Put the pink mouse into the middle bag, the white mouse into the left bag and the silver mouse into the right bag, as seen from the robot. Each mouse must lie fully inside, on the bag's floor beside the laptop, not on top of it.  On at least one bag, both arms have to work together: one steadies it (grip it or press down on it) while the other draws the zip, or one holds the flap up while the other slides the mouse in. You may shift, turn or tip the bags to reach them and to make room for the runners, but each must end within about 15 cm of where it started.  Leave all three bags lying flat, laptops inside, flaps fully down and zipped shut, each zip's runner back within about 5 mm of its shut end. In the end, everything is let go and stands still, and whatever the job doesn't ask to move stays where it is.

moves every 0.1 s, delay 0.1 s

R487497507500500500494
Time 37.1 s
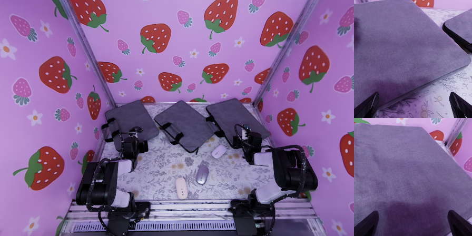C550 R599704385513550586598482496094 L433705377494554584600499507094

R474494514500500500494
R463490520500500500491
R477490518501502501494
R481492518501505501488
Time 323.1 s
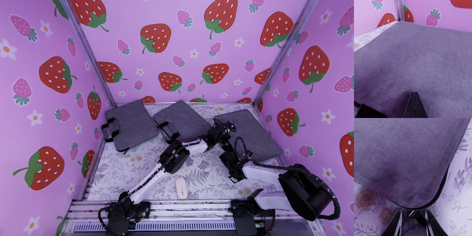C550 R588719341545578544571499430031 L582708394575537555559501419000

R501499500500500500488 L498512499
R501499500500500500488 L498512499
R501499500500500500490 L499512499
L498512499
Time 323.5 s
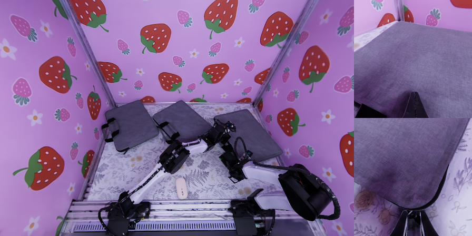C550 R588719340545578544571498430015 L582708394575537555559501419000

L498512499
R499499502 L498512499
R499499502 L499512499
R499500502 L498512499
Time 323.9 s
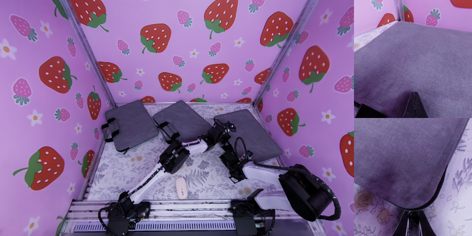C550 R588719340545578544571498430014 L582708394575537555559501419000

R501500500500496501500 L498512499
R503500498499492502500 L499512499
R505500496498489503500 L498512499
R504502495496486503500 L498512499
R504504494495484501500 L499512499
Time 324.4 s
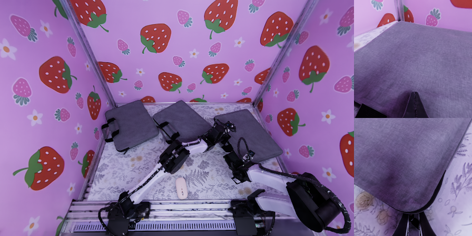C550 R590717340539578548576502435014 L582708394575537555559501419000

R504506494495482499500 L498512499
R504506494495481498500 L498512499
R505506493495481497500 L498512499
R506506493495481497500 L498512499
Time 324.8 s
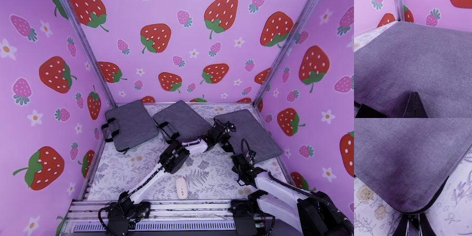C550 R591717340529579553585503448014 L582708394575537555559501419000

R506506494496480497500 L498512499
R505505495496479497500 L499512499
R504505496496477497500 L498512499
R502504497497476498500 L498512499
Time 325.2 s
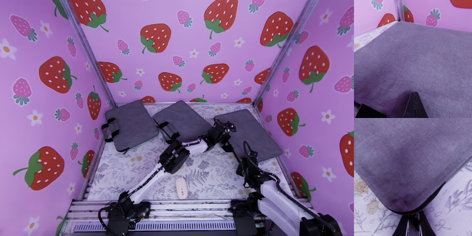C550 R594718338521579557593502462014 L582708394575537555559501419000

R501504498497475498500 L498512499
R499503499498474499500 L498512499
R498504499498473499500 L498512499
R498504500499473500500 L498512499
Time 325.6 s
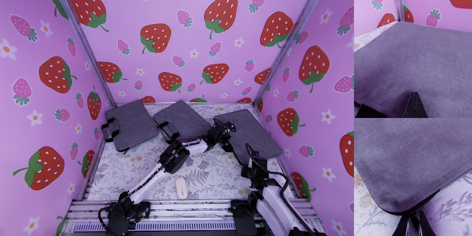C550 R598717338512579559598501479014 L582708394575537555559501419000

R497504501499473500500 L498512499
R498504502499476500500 L498512499
R499501504501479500500 L498512499
R502494510505484500500 L498512499
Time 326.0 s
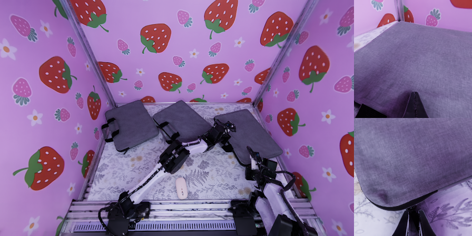C550 R600720336502582558600501496014 L582708395575537555559501419000

R505494511505488500500 L498512499
R504493510505492500500 L498512499
R505493510505494500500 L498512499
R506494510505496499500 L498512499
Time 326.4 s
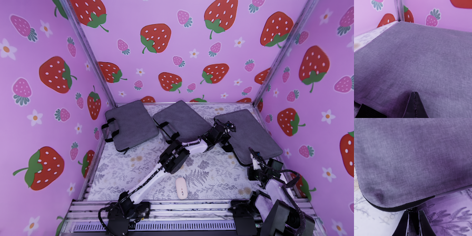C550 R601720337497581559600501503014 L582708395575537555559501419000

R508494510505497499500 L498512499
R509494510505498499500 L498512499
R510493510506498499500 L498512499
R511493510506499499500 L498512499
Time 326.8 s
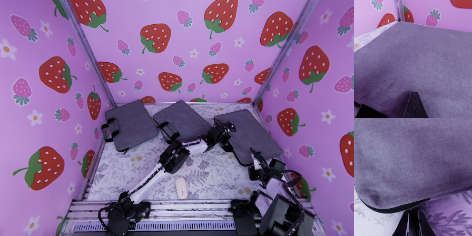C550 R603720338496579561600501505014 L582708395575537555559501419000

R509493509505499499500 L498512499
R506494509504499499500 L498512499
R504494508503499499500 L498512499
R504494508503499499500 L498512499
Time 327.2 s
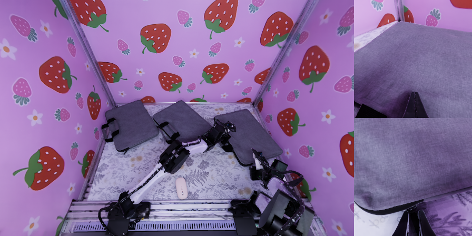C550 R604720338496578562600501505014 L582708395575537555559501419000

R504494507503499499500 L498512499
R504494507503499500500 L498512499
R503494507503499500500 L498512499
R502494506503499500500 L498512499
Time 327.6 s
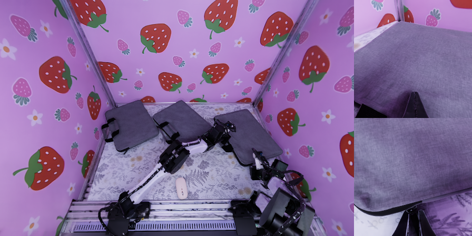C550 R605720339496578562600501505014 L582708395575537555559501419000

R501495505503499499500 L498512499
R500496504 L498512499
R500496504 L498512499
R500496504 L498512499
R500496503 L498512499
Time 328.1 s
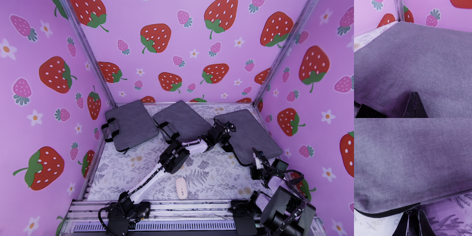C550 R605720339496578562600501506014 L582708395575537555559501419000

R500497502 L498512499
R500498502 L498512499
L498512499
L498512499
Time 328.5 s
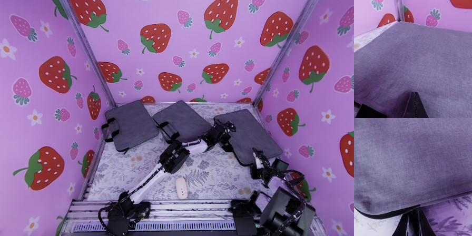C550 R605719340496577564600501506014 L582708395575537555559501419000

R500500500500500500510 L498512499
R501500500500501500510 L498512499
R499501499499501501505 L498512499
R497503497 L498512499
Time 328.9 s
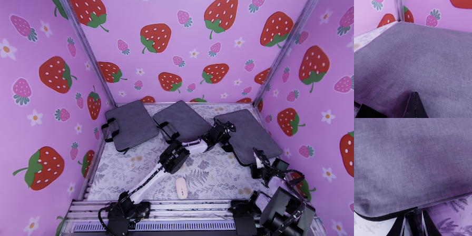C550 R606718340497576565600499506023 L582708395575537555559501419000

R498503497 L498512499
R498503497 L498512499
R497500494 L498512499
R496497490 L498512499
R495492487498500502506 L498512499
R494490485497500503506 L498512499
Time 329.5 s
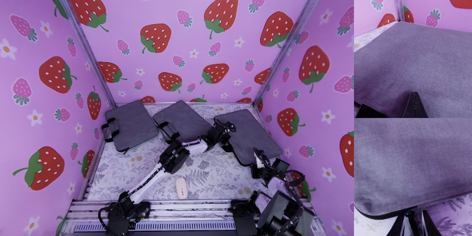C550 R606716340499575566600498505026 L582708395575537555559501419000

R493488484496499504508 L498512499
R491486483495498504505 L498512499
R489493485495497505500 L498512499
R488501488495497505500 L498512499
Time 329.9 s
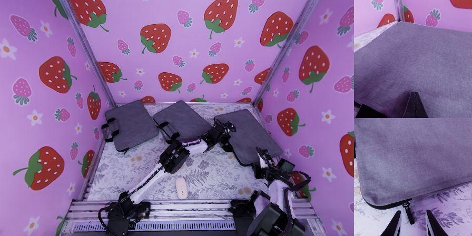C550 R608708338502574567600495503033 L582708395575537555559501419000

R488508490495497505500 L498512499
R490509492495497505500 L498512499
R492507494497497504500 L498512499
R492506495497497504500 L498512499
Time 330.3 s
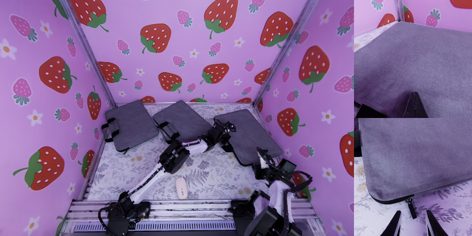C550 R606709336499576565600498504033 L582708395575537555559501419000

R494504496498498503500 L498512499
R496502498 L498512499
R498501499 L498512499
L498512499
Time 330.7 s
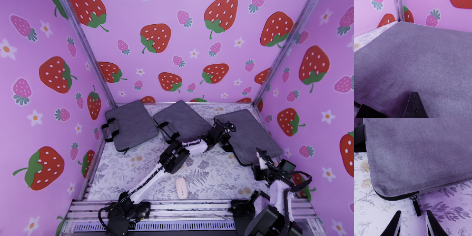C550 R605710335496577564600501506033 L582708395575537555559501419000

L498512499
L498512499
L498512499
L499508499
L499502499
L499498499
L499492500
L500487500
L500483500
L499475500500500500500
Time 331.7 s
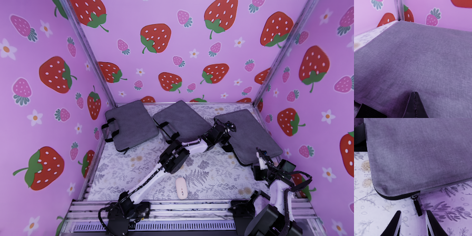C550 R605710335495577564600501506033 L581709395575538554559501419000

L499467499
L497455498503500497500
L496443497504500494500
L497431495506500492500
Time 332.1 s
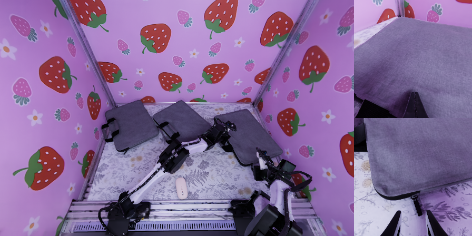C550 R605710335495577564600501506033 L579709394573542554559500419000

L499419496509500489500
L504419498510501488500
L508419500511501487500
L512419502512501486500
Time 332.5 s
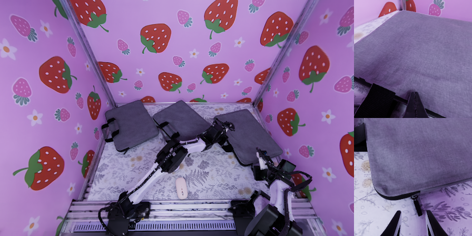C550 R605710335495577564600501506033 L576709392571545553560500420000

L512419502512501486500
L512419502512501486500
L512419502512501486500
L512420502511501486500
L512425503511501486500
L503429498510501488500
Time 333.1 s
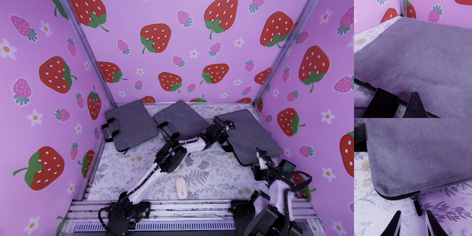C550 R605710335495577564600501506033 L576700393573540555560500420000

L494439492508501490500
L483455484504500494500
L478469481502500497500
R500485500 L475482483
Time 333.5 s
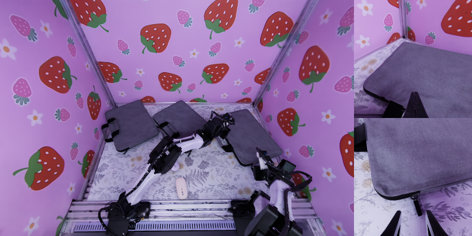C550 R605710335495577564600501506033 L572682390576530557560500420000

R499470500 L473488486
R498458500 L471491489
R494472496 L481494493
R478489491496500504500 L475492497
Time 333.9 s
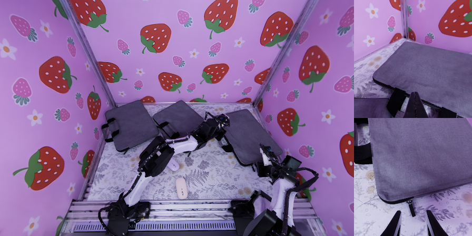C550 R607696338500573568600495506033 L563678385575531558561500421000

R464501488494500506500 L469493498
R457500489495500505500 L460496494
R471503489495503504500 L471494496501503500500
R474507489494506504500 L472492495502504499500
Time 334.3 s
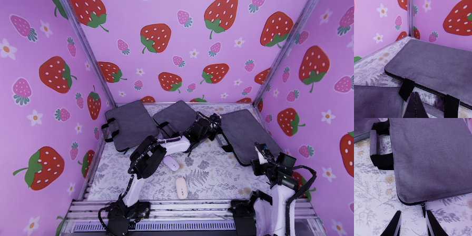C550 R594692338492572569599497515033 L551676385574531560563500422000

R472508489493508503500 L471495494501504499500
R463505491496506502500 L464500491500504500500
R478507491496510501500 L472499495500503500500
R486506493497515500500 L472498496499499500508
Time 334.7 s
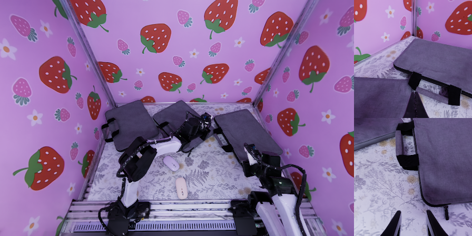C550 R579692336484573566597501523033 L540674384574531560563500422000

R486504496498516499500 L471500495498496500508
R475501497499512499500 L463505494495492502506
R487499500500514499500 L470505497496493501500
R488495504503516499500 L466507501494490502505
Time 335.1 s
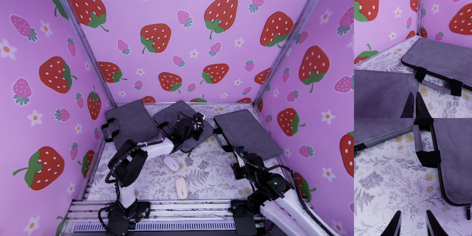C550 R568694333484577562597501523033 L530671383571530564567500426004

R484492506505515499500 L462513501493489503505
R471490504505510499500 L455518500491487504500
R480491506506510500500 L464517500492489504500
R479489508508511502500 L464515500492489503506
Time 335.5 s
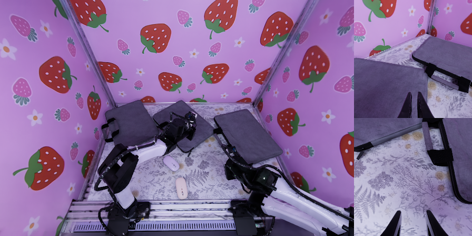C550 R558693332489578561598499520033 L518670383563533570575498434008

R476488507508510502500 L461517499491488504506
R465486506508507502500 L453520499490486504500
R474489506507506502500 L463518500491489504500
R476492503508506502500 L463517499491489503505
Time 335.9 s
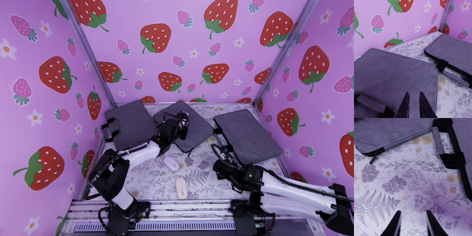C550 R547692332490577562598498518033 L506670384553537576583496444014

R476493499508505502500 L462519498490489504505
R467494496508504501500 L454521497490487504500
R476495499507505501500 L464519498491489504500
R479497495508505502515 L464519498491489504506
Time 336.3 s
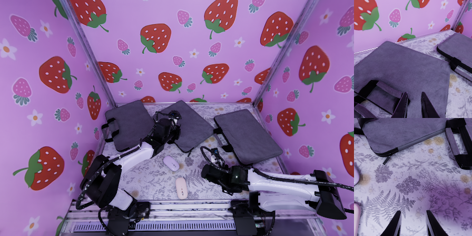C550 R537693329490576564598498518033 L494670384544541580589495454018

R478499491508505502515 L462521497490488504506
R472502486508503501508 L453521497489486504500
R481501491508503500500 L462519497490489503500
R483502490508504501513 L464519496490489503506
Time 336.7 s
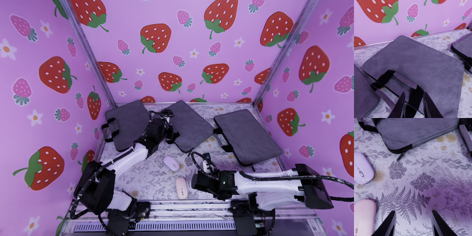C550 R527695324488575565598499519048 L482671385533545583594495466024

R481503487509504501513 L462521495490489504506
R475506481509502500507 L455522495489487504500
R484505487508502499500 L463520496490489504500
R486504488508503500512 L464520495490490503505
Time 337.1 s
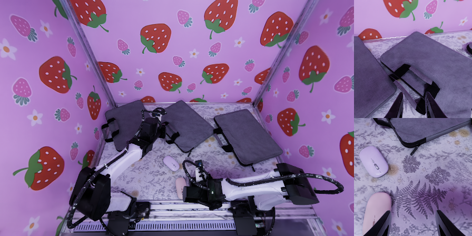C550 R518698317487574566598500520060 L470671385522549585597495478029

R483503487509503500512 L462521495489489503505
R477506482509502499507 L455520495489487503500
R485505486509501498500 L465518495490490503500
R487505488509502498513 L466518494490490502506
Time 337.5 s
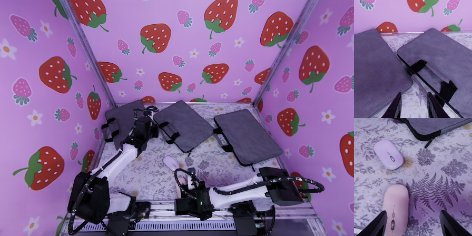C550 R508701310484572567598503520072 L458673385511554584599496490034

R486505487510502497512 L463517495490489502506
R480506484510501497507 L458515496490487502500
R487505486510500497500 L466512496492490502500
R500500497509501496500 L472509497493492502505
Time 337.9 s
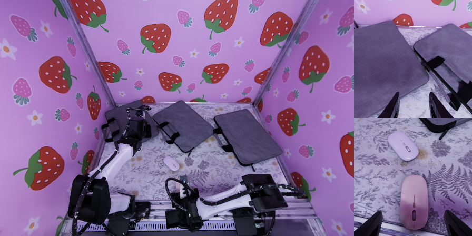C550 R499705303483571569598504520084 L446676384500559581600498502039

R509496505509501496500 L476506498494493501505
R511495508509501495500 L477504499494493501500
R511496507508500495500 L480503500495494501500
R511496507508500495500 L484504500495495501500
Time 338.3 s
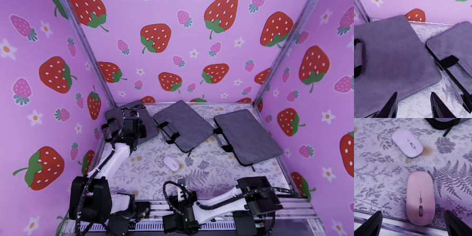C550 R498705303483570569598504519084 L439676383494562579600499509043

R511496507508500495500 L487506500495496501500
R510496506507500496500 L488506500495496501500
R508498504506500496500 L489506500495497501500
R506500502504500497500 L489507500495497501500
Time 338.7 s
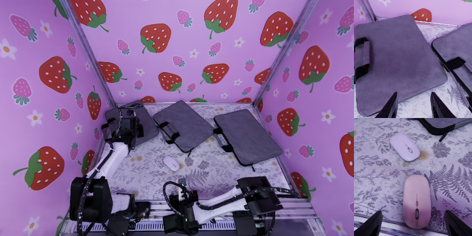C550 R500704304485567573598501519084 L435676383491562578599499513043

R504502501 L489508500495497501500
R502502501 L492508501495497501500
R501502500 L495507501496498501500
R501502500 L497507501496499501500
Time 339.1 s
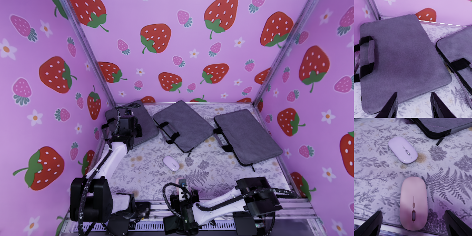C550 R501704305486565574598499519084 L433676383489563577599500515043

L498508501496499501500
L498508501496499501500
L498508501496499500500
L499508501496500500500
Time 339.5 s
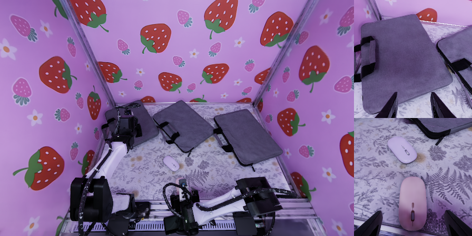C550 R501704305487565575598498519084 L433676383488563576599500516043

L499506501
L500504500
hold
hold
